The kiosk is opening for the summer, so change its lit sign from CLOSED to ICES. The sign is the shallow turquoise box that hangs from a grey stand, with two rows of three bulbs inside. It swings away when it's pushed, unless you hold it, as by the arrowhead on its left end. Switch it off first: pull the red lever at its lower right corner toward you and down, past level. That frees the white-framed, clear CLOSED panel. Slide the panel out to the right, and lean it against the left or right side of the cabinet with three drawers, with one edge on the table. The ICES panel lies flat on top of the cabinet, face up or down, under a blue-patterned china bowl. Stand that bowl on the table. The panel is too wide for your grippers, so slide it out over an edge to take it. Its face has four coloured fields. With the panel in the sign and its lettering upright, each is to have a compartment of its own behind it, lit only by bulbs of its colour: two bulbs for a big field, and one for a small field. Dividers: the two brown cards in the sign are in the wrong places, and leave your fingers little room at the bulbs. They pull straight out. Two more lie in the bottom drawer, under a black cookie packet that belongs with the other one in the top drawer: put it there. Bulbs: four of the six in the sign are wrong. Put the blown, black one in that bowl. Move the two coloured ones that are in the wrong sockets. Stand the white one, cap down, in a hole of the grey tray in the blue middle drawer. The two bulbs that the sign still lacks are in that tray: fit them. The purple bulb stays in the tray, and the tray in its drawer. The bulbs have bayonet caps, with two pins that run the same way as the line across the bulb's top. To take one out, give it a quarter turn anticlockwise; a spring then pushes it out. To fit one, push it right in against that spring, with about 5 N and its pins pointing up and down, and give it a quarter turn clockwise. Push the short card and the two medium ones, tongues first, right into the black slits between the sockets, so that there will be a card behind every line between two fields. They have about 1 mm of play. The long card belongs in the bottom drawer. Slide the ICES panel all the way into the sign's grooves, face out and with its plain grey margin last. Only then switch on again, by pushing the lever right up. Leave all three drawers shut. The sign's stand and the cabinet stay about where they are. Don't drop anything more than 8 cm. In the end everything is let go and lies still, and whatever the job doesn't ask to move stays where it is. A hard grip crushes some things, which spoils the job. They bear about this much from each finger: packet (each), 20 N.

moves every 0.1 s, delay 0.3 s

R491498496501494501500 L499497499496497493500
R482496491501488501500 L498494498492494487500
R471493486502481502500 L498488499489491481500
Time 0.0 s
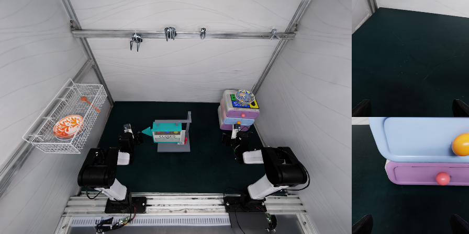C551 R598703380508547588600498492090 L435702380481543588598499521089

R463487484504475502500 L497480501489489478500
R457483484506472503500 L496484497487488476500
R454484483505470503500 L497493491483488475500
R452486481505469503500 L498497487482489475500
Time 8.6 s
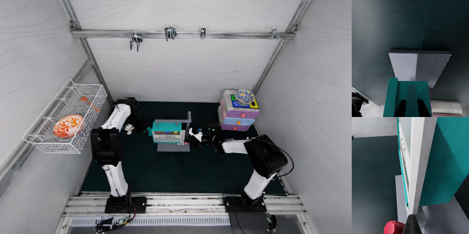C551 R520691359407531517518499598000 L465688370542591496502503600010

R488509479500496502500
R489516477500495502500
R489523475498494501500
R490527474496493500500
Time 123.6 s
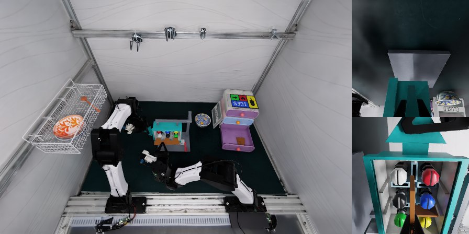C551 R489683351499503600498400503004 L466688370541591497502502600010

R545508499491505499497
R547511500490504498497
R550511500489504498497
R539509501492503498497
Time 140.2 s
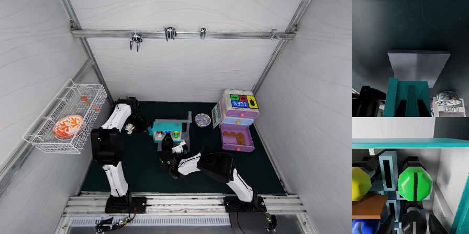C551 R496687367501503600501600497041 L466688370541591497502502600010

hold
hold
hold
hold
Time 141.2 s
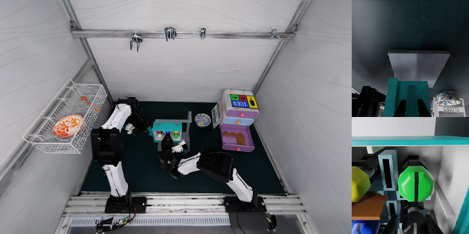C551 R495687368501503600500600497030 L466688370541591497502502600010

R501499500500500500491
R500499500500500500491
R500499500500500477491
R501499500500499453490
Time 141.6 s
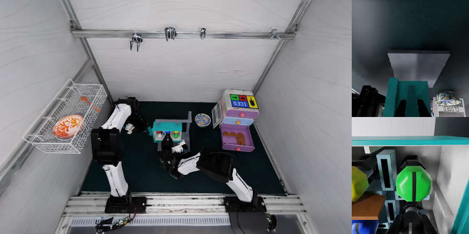C551 R495687368501503600500600497025 L466688370541591497502502600010

R501499500500499434490
R501499500501499423490
R501499499501499418490
R501499500501499415490
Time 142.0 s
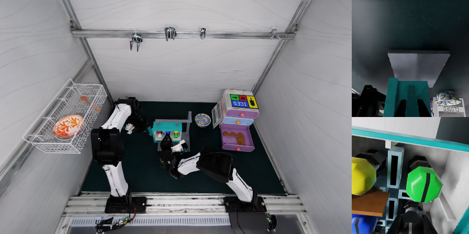C551 R495687368501503600523597497024 L466688370541591497502502600010

R501499500501499415490
R502499500501499415490
R501499500501500439490 L501500498
R501498500501500462490 L501500497
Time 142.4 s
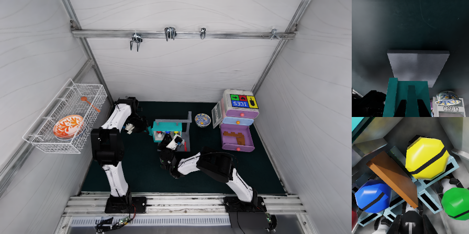C551 R494687368500503600584554498024 L466688371541591498502501600010

R501498500500500481490 L501500497
R501498500500501491490 L501500497
R501498500500501497490 L501500497
R501498500 L501500497
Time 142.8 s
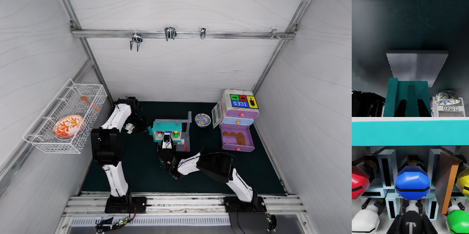C551 R494687368500502600600498500025 L466688371541591498503501600010

R501498501 L501500497
R501498501 L500500497
R501498501 L500500497
R501498501 L500500497
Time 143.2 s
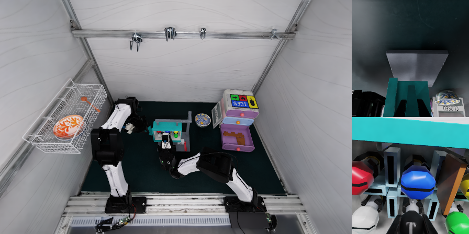C551 R494687367500502600600492500025 L466688371541591498503501600010

R501498501 L500500497
R501498501 L500500497
R501498501 L500500497
R501498501 L500500497
R501498501 L500500497
R501499496 L500500498
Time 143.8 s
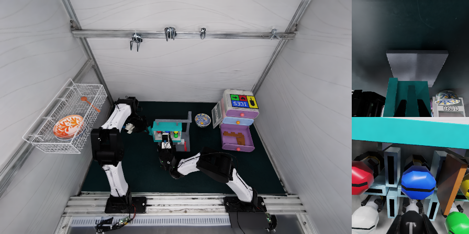C551 R494687368501502600600492500025 L466688371541591498503501600010

R501499491500500502490 L500500498
R502499487500500503490
R502499484500500504490
R503499476
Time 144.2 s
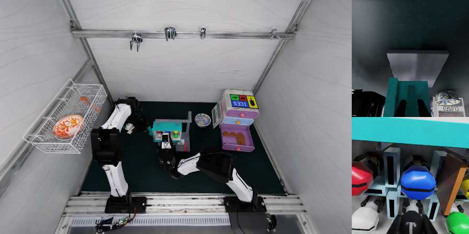C551 R494688367501503600600493499025 L466688371541591498502501600010

R504498468 L500500502
R504497462 L500500504
R504497459 L500500506504501500490
R503494471 L500500506504501500490
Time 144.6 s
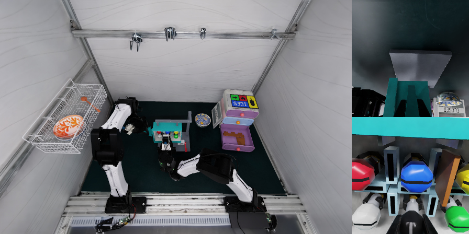C551 R494688364501503600600495499025 L466688369541591495501505600010

R504491483501500503490 L500500506504501500490
R515486491499500503490 L500500506504501500490
R524482492496498502490 L500500506504501500490
R534477491493497501490 L500500505503501500490
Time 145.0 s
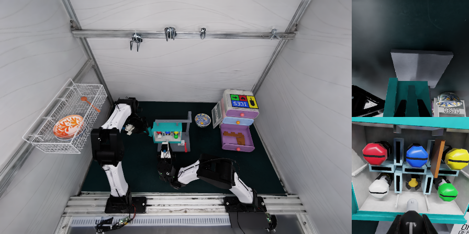C551 R493689354501503600600494499025 L466688369541591495501505600010

R536474490492496501490 L500500504503501500490
R533483492491495500490 L500500503
R534491492490494497490 L500500502
R535497491488494495490
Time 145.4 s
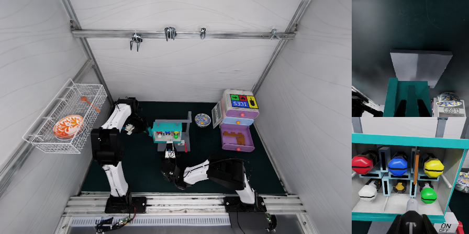C551 R501683352501506600600495500025 L466688369541591496501504600010

R539496490487493494490
R530497491490494496490
R532498492489494495490
R533501492488494494490
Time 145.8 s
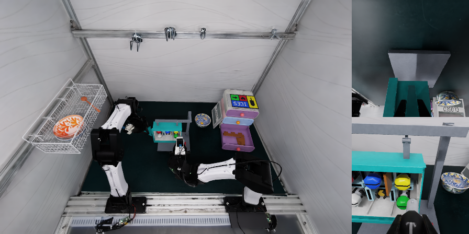C551 R512675350498514599600497503025 L466688370541591497502502600010

R540499492486493493490
R529500493489495495490
R529506499488494495490
R530514505485493493490
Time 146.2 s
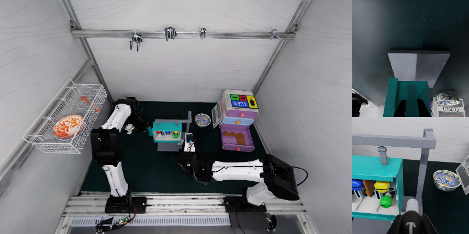C551 R523669349494523597600496507025 L466688370541591497502502600010

R528515506486494493490
R524515512487494495490
R517521518486492495490
R512523520487492495490
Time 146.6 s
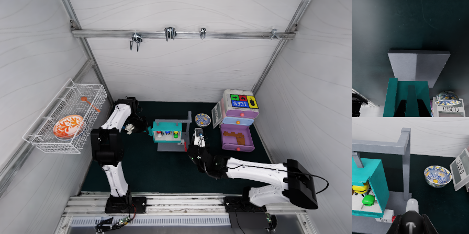C551 R534666352494533594600497508025 L466688370541591497502502600010

R508523524488492496490
R500522526488491498490
R497523532488491498490
R495516525492493499490
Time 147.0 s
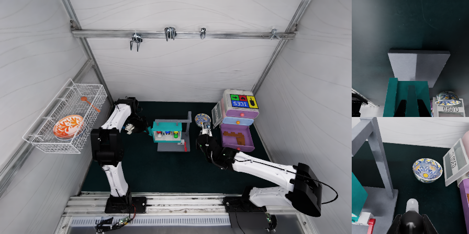C551 R544670359495545589600495507025 L466688370541591497502502600010

R493515524492492500490
R494515527492492500490
R497517535491493500490
R498516527493494500490
